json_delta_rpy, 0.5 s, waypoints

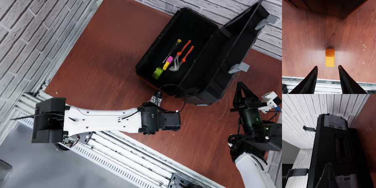R 434 -245 228, 83 56 -2, -2 0 -100, 0. L 205 1 76, 19 4 -98, 7 -100 -3, 48. Camera 143 3 754, 20 10 -97, 44 -90 -1

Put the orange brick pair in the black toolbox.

{"right": {"position": {"x": 0.1, "y": 1.0, "z": -0.7}, "rotation": {"roll": 0.0, "pitch": 0.1, "yaw": 0.2}}, "left": {"position": {"x": -4.8, "y": -2.6, "z": -0.2}, "rotation": {"roll": -0.9, "pitch": -2.0, "yaw": -0.1}, "grip": 0.55}}
